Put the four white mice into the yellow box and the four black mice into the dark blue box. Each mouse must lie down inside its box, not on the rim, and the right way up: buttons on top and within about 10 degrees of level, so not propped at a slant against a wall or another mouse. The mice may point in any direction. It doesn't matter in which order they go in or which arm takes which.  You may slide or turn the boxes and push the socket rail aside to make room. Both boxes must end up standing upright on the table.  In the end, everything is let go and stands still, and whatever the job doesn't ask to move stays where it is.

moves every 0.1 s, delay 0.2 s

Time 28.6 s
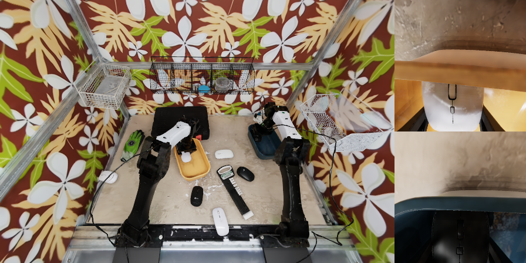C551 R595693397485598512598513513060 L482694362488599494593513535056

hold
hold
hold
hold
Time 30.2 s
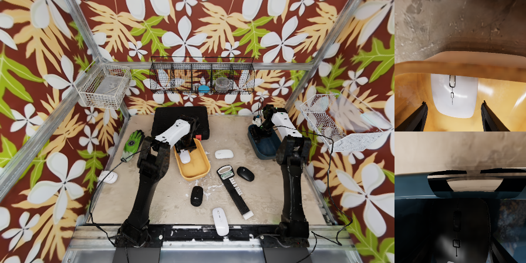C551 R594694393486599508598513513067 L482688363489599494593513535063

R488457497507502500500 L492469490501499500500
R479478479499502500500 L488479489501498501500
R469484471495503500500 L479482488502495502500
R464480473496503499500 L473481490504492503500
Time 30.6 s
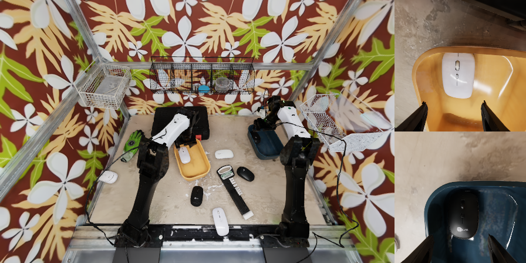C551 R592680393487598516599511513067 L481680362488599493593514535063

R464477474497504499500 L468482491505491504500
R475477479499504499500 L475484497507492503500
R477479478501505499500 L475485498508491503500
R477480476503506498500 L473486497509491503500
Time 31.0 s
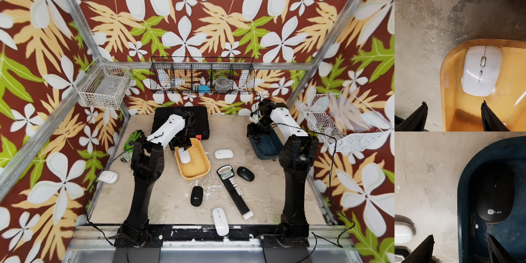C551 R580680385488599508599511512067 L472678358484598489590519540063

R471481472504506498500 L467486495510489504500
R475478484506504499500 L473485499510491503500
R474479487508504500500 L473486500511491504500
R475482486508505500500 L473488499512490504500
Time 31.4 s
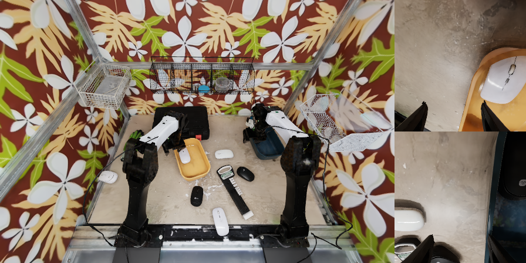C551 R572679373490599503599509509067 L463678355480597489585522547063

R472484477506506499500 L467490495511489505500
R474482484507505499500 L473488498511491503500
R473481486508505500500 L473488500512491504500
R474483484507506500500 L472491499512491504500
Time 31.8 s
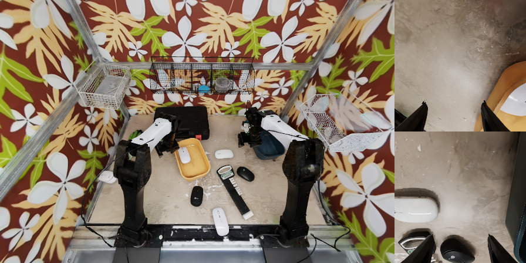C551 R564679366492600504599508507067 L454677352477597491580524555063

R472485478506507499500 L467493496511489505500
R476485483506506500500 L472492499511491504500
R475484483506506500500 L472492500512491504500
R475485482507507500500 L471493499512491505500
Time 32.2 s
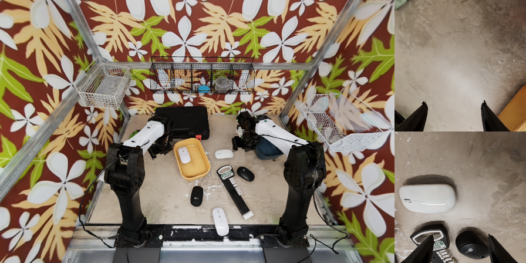C551 R555678358494600505600506505067 L445678349473596493574525563063

R472486477506507500500 L467494496512490505500
R476485481506505500500 L472493499511491505500
R476485482506506501500 L472493499512492505500
R476486481506507500500 L471494499513491505500
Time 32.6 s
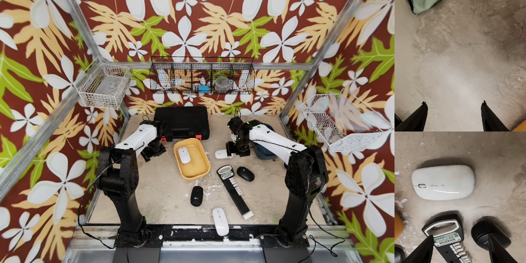C551 R548678351496600505600504503067 L438679347471595495568525569063

R472487475505507500500 L466495495513490506500
R476487481505506500500 L472493499512492505500
R477487481505506501500 L472493500512492505500
R478487480505507500500 L471494500513492506500
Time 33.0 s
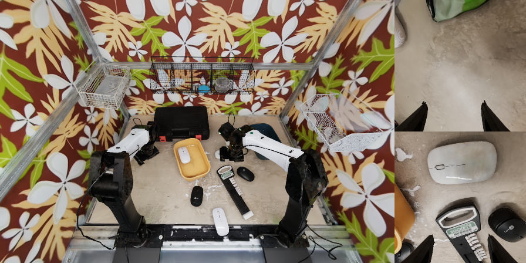C551 R539678343497600506600503500067 L429680344467594496561524575063

R474487475505507500500 L465495496512491506500
R477487479505506500500 L471493498511493506500
R478487479505507501500 L471492500512493506500
R479487479505508500500 L470494500513493506500
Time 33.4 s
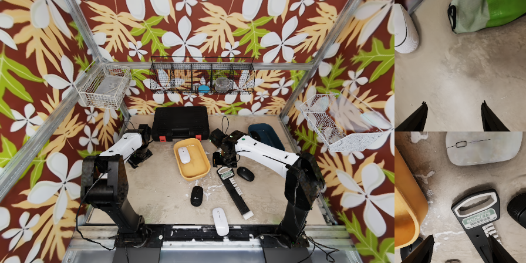C551 R528678334499600508600501498067 L419681341464593498552522582063

R474488474505508500500 L465495497513492507500
R479488479504506500500 L471493499511494506500
R479488480504507500500 L472493500512494507500
R478488481504508500500 L470493500512494507500
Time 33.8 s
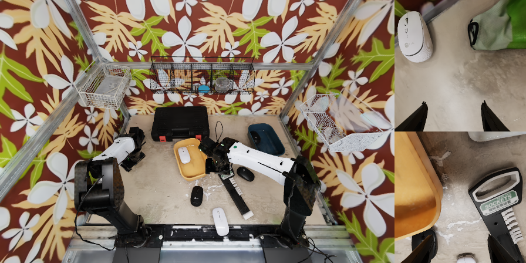C551 R520678326500600509600501495067 L410683338461592500544519588063

R472489477504508499500 L464495496513493508500
R476493480503506499500 L470493499512494507500
R478498480502506498500 L468492500513494508500
R481500482502507498500 L467492501513494508500
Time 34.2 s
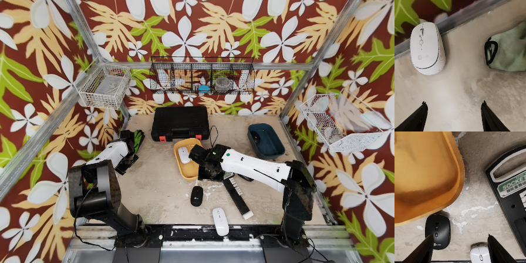C551 R511676318499599511600501492067 L401684335458591501537516592063

R479499482503507498500 L464493498513493508500
R483498485503505499500 L471491500511495507500
R488501490503505499500 L476490503511496507500
R493504495503505499500 L479489504511497507500
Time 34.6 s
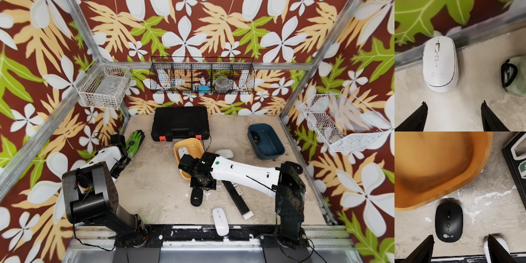C551 R504678311501599510599500489067 L392686332455589503529512595063

R493506497503504499500 L479490502511497507500
R491506496503503499500 L481491501510497507500
R491504498503502500500 L483490503509497506500
R491503499503502500500 L485489504509498506500
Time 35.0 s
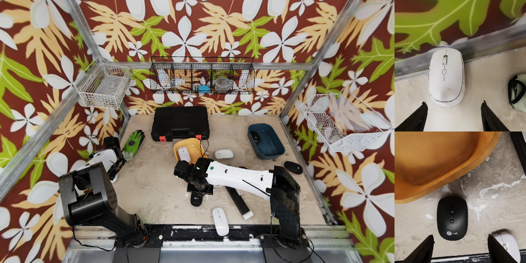C551 R503681308504599510599498486067 L387686331453588505526509596063

R491501500504502501500 L486489504509498506500
R491501500504502501500 L487490503508498506500
R491501500504502502500 L487490502508498505500
R492500501503501501500 L489489503508498505500
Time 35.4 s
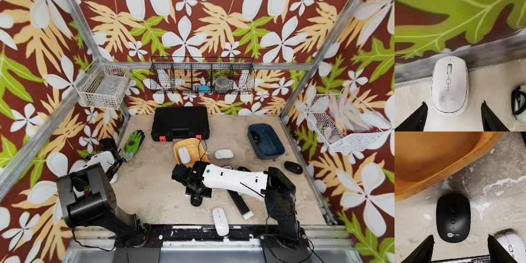C551 R502684307505599510599496485067 L384686331451587506524507597063

R494498503503501501500 L492490504507499505500
R496498503503501501500 L495490505506500504500
R496496503503501501500 L496490505506500504500
R496495503503501501500 L496490505506500504500
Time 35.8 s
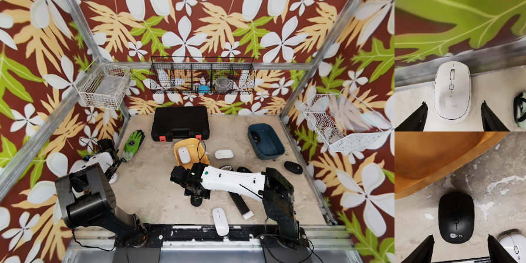C551 R501685306505599510599497485067 L382686331450586507522505597063

R497495503503501501500 L496490505506500504500
R497495503503501501500 L496490504505500504500
R498496502 L497492503504500503500
R498497502 L498496501
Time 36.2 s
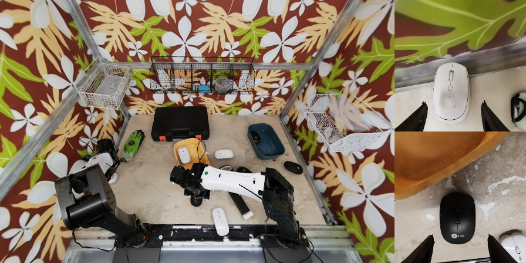C551 R500685306504599511599497484067 L382685331448585510522502598063

R499498501
R499498501
hold
hold
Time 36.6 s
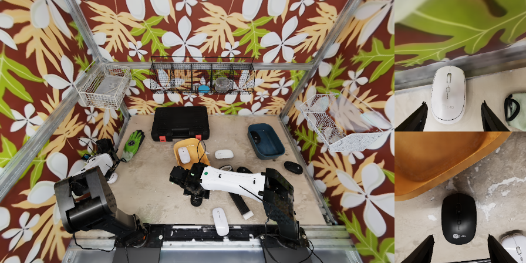C551 R500684307504599513599498483067 L381684332447584512522500598063

hold
R498509497500500500514 L498510495499500500517
R497517495500500500514 L497517492499501500517
R498520494500500500508 L497519491499501500510
R502526494 L498518497
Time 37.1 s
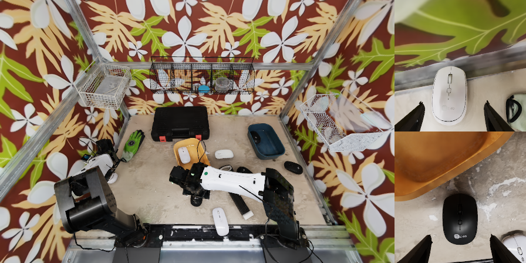C551 R498684307502599514599500483080 L381686330447584511522501598079

R505527496499500497500 L498516504
R505526498499500497500 L499517505
R505524498499500497500 L500518504
R505521498499500497500 L501518502
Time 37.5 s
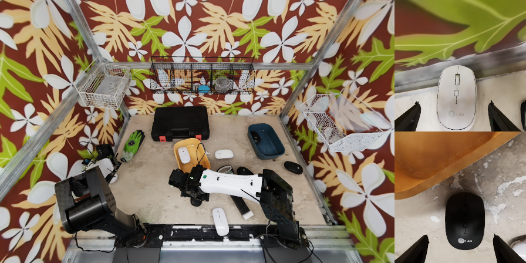C551 R498688306502599514599501484080 L380689329446583511522501598080

R506521497499500497500 L501516502
R507521497499500497500 L501516502
R508521497498500497500 L501517501
R507518497498500496500 L501515501
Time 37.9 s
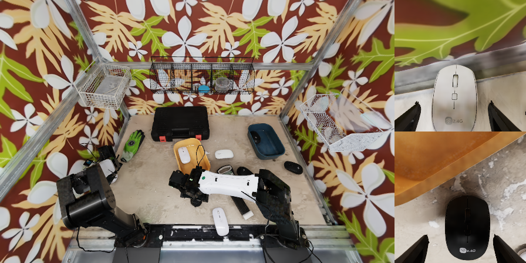C551 R497692306501599514599501483080 L380692329446583512522501597080

R507515497498500497500 L501512501
R507513497498500497500 L501509501
R507511497499500497500 L501508501
R508511497498500496500 L502508500
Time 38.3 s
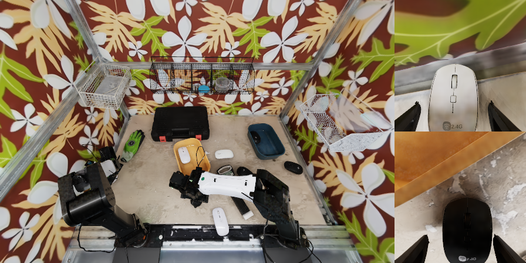C551 R497694306501599514599501483080 L380694329446583512522500597080

R509511497498500496500 L502509500
R508510497498500496500 L502507500
R507507497 L501504500
R503503499
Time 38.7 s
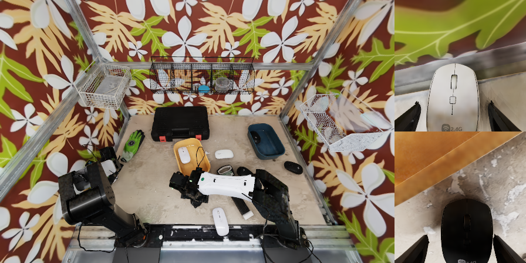C551 R498696305503599514599499483080 L380696329446584511522502597080

R502501499
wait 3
R501500499500500500495 L501500501501501499495
R501500500500500500495 L501500501501501499495
R501500499500500500490 L500500501501500499490
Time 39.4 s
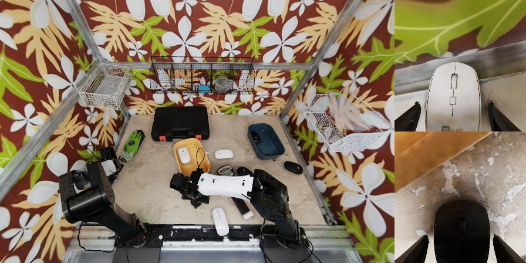C551 R499696305504599513599498484079 L380696329447584511523502597078

R500499500500500500490 L500500500500500500490
R500499500500500500490 L500500500500500500490
R500499500500500500490 L500499500500500500490
R500499500500500500490 L500499500500500500490
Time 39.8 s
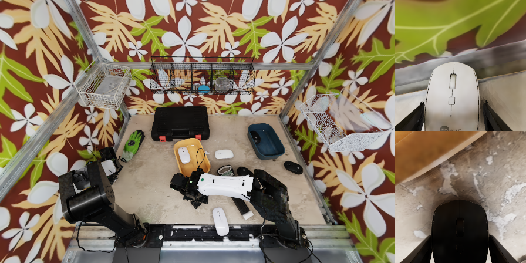C551 R499697305504599513599498484065 L380696329447584512523501597064

R499499500500500501490 L500499500500500500490
R499499500500500501490 L500500500500500500495
R500499500500500500495 L500499500500500500495
R499499500500500500495 L500499500500500500495
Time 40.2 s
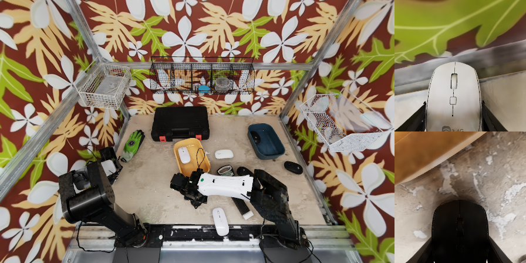C551 R499697305504599513599498484059 L380696329447584512523501597060

R499475500500500501495 L502484501500500500505
R499452500500500501505 L504468501
R499438501 L511467504500503499500
R498431503501500503500 L516470508501504500500
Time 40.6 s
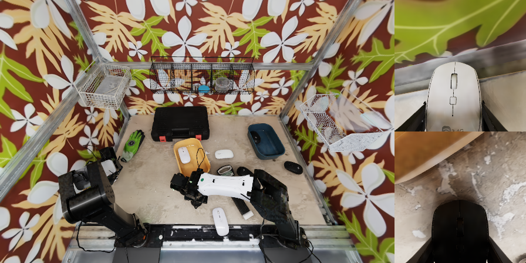C551 R500695305507599512599495484059 L381695328448585510523502597060

R502437502 L520483508500505499500
R510455503 L531490509499507498500
R517470506500499501500 L537487511500508497500
R519478509 L539483514501508498500
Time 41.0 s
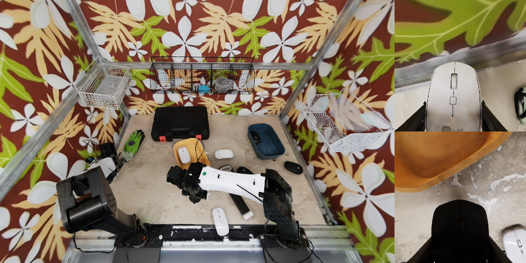C551 R498679306504599513599498483059 L385689331449585513529503596060

R526481517500497502500 L539482513501508498500
R532483523501496503500 L538483513501507498500
R536485526501495504500 L538482513501507498500
R523485521502495505500 L527484510502504498500
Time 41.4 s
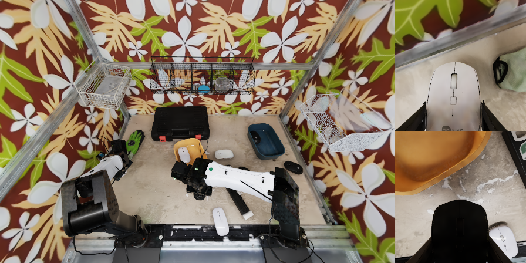C551 R507676309507599511599495484059 L398686335453587517540503592060

R519486522502494507500 L527484509502504498500
R520488524503494507500 L530485510502505498500
R528490526502493507500 L537484512502507498500
R520488523503495507500 L529485511503506499500
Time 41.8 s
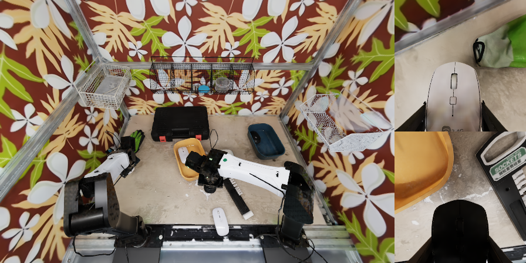C551 R517675315506599510599495487059 L408684338457588520546503589060

R519488524503494507500 L528485510503505499500
R520489524504493507500 L530485510503506499500
R526490526503492506500 L537484513503507499500
R520489523504494506500 L529485512503506499500
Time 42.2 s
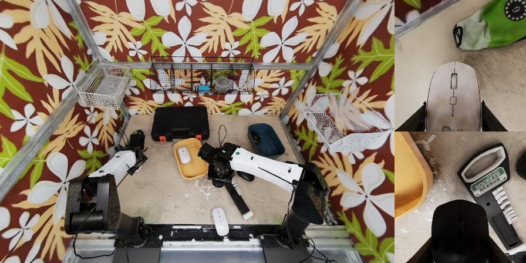C551 R526675321504600509599497489060 L418682341460589524554502584060

R519489524504494506500 L528486511503505499500
R522490525504493506500 L529488510502505499500
R527490527504492507500 L536488511501507499500
R522489524504494506500 L529490510501506499500
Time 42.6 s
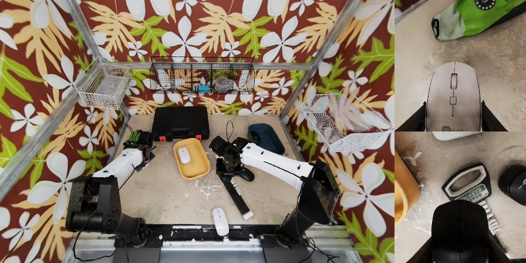C551 R536675327502600508600499492060 L428679345464588529561499579060

R520489524505493506500 L528493509500505500500
R521489525505492506500 L530494508500506500500
R527490528505492506500 L537493511500507500500
R522489524505494505500 L529493509501506500500
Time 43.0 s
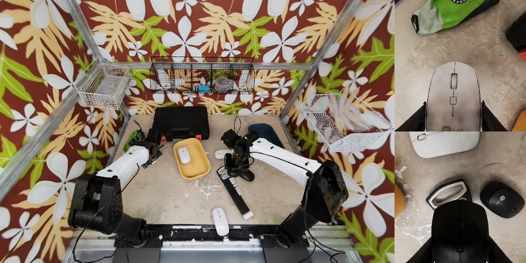C551 R545675333500600507600500493060 L436677348467588533567497574060

R521489524505493505500 L527492509501505500500
R522489525505492505500 L529492509501505500500
R527489529505492506500 L536491512501507500500
R522489527506494505500 L529493510501506501500
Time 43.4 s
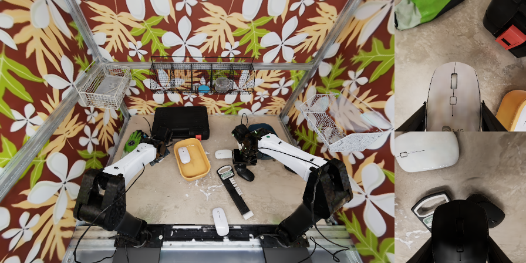C551 R555675339498600506600502497060 L447675351471588537574496567060

R520489529506493505500 L528494508501506501500
R521490531506492504500 L529494508501506501500
R526491535505492505500 L536492511502508501500
R522493529505494504500 L529493510502506501500
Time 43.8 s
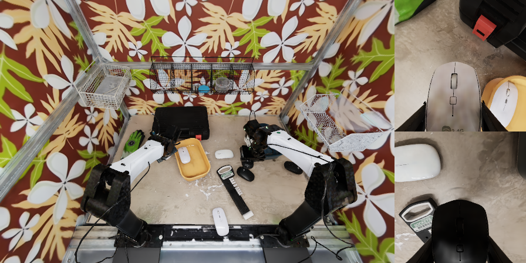C551 R565674345495600507600505500060 L457674355475588540580495560060

R522493528505493504500 L528495510502506502500
R523493529505492504500 L529497511502506502500
R527492535505492504500 L536497513502508503500
R523493528504494503500 L529497510502506502500
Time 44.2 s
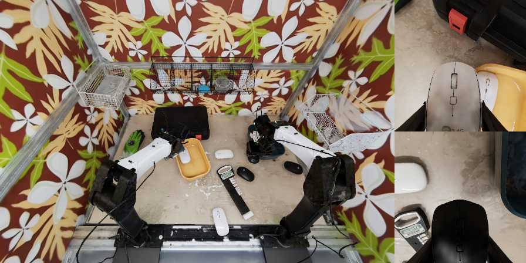C551 R574674352493599508600507503060 L468673358479588543584494553060

R523493526504493503500 L528496510503506503500
R524493525503492503500 L529497511504507503500
R528493529503493504500 L534497513504508503500
R525494525503494503500 L529498512504507503500
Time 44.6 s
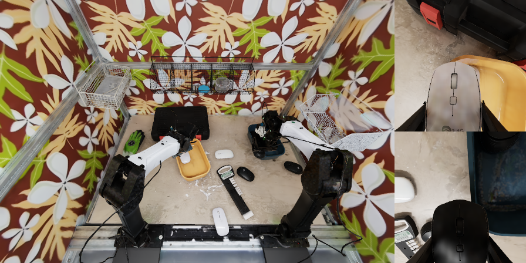C551 R583674360491599509599508506060 L478673361483587546588493547060

R521496520503494503500 L524499512504506503500
R515497517503494503500 L519499511505505503500
R512497517503495503500 L518500511505504503500
R511497517503495503500 L517499510505504503500
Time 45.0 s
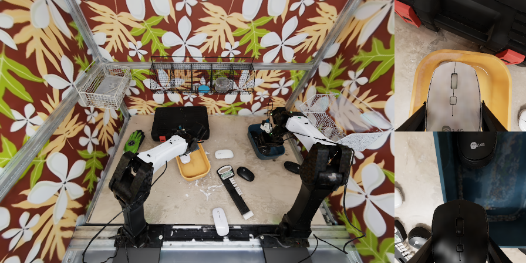C551 R592674365490599509599509508060 L485674363485587547591493540060

R511497515503496503500 L515498510504503502500
R509496514504497503500 L512497509504503502500
R507496512504497503500 L511497508504502502500
R506496512504497503500 L511498507504502502500
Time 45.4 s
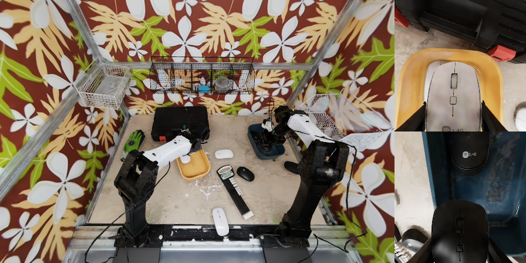C551 R596675368489599508599510511060 L490675364487586549593494537060

R507496513504498503500 L512498507504502502500
R507496514503498502500 L512498508504502502500
R505495512503498502500 L509497507504502502500
R503495510503498502500 L507496507504501502500
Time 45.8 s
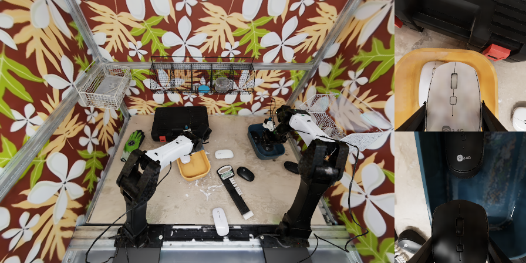C551 R598676370488599508599511512060 L492676365487586550594494535060

R501495507503499502500 L505496506504501502500
R501495507503499502500 L504496505504500502500
R501495508504499502500 L504496505504500502500
R501495508504499502500 L504496504503500502500
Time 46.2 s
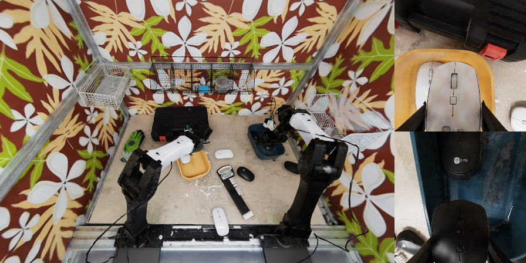C551 R599676370488599508599511513060 L493676365488586550594493534060

R501495507503499502500 L504497504503500502500
R500496506503500501500 L502497503
R499498504
R499500502
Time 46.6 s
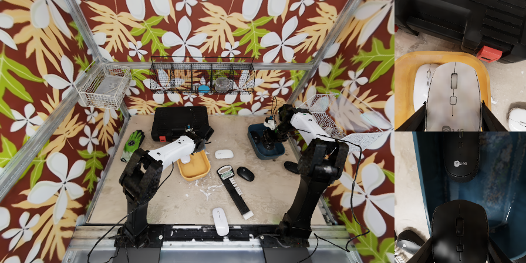C551 R599675371487599510598512514060 L494675366487584552594494533060

hold
hold
hold
R498516499 L502514502
